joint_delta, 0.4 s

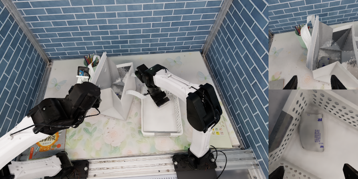R joints 33 108 86 -69 18 96, 325 -164 113, 16 -27 -95, -90 -43 -3, 91. L joints -56 65 75 -56 -44 -29, 249 143 338, 86 -3 -50, -9 -99 -10, 53. Camera -113 -20 860, 55 -2 -83, -6 -100 -1

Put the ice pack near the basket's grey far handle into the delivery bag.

R472520446595484460501 L500500500500500500499
